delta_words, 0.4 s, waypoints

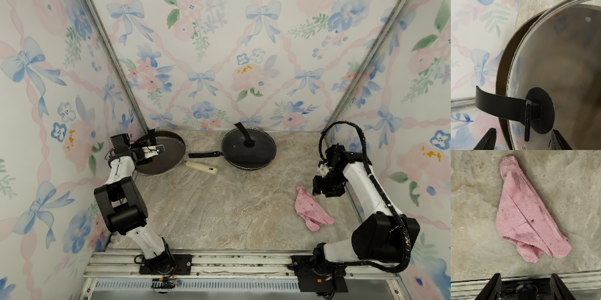R 414 727 357, 0 100 0, 99 -1 -13, 49. L -364 720 585, 17 62 77, 22 74 -64, 54. Camera 882, 1 77 63, 100 -1 0

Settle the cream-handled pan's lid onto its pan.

R right 1 near 1 tipaway 0 open 1 L right 6 down 8 away 8 tipnear 1 cw 1 tipleft 1 close 10
